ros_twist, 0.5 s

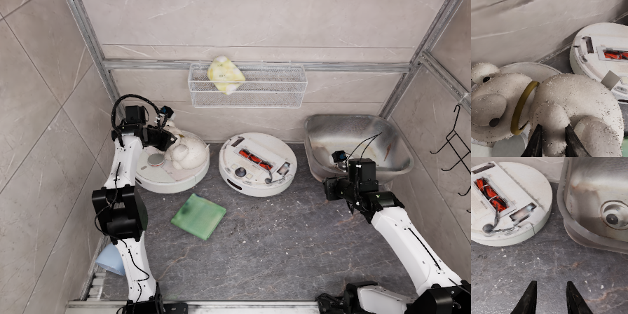R 345 -272 219, 73 10 -68, 14 -99 0, 30. L 551 282 237, 60 -45 -67, -58 -81 3, 22. Camera -131 74 926, 65 -3 -76, -4 -100 1

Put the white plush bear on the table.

right_twist: {linear: {x: 0.000, y: 0.000, z: 0.000}, angular: {x: 0.00, y: 0.00, z: 0.00}}
right_gripper: {position: 0.030}
left_twist: {linear: {x: -0.120, y: -0.083, z: 0.009}, angular: {x: 0.00, y: 0.01, z: -0.10}}
left_gripper: {position: 0.000}
